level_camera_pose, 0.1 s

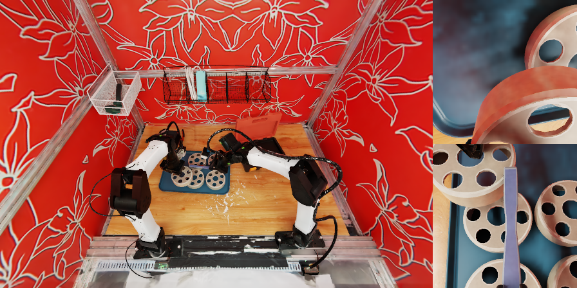R -40 736 459, -68 72 10, 14 0 99, 12. L -219 765 445, 0 100 1, 94 0 -33, 41. Camera 865, -2 77 64, 100 2 0
R490684365432572510514500599012 L445691361500600501594500467041

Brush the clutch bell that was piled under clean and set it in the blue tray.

R488682361431572508512501599000 L445691361500600500596500474020
